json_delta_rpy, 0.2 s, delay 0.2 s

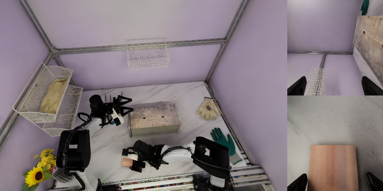R 162 119 25, 11 62 -78, 98 -17 0, 92. L 391 107 254, 5 -100 0, -2 0 -100, 81. Camera -50 55 882, 63 -4 -78, -8 -100 -2

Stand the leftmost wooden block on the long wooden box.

{"right": {"position": {"x": 0.0, "y": 0.4, "z": 0.0}}, "left": {"grip": 0.87}}
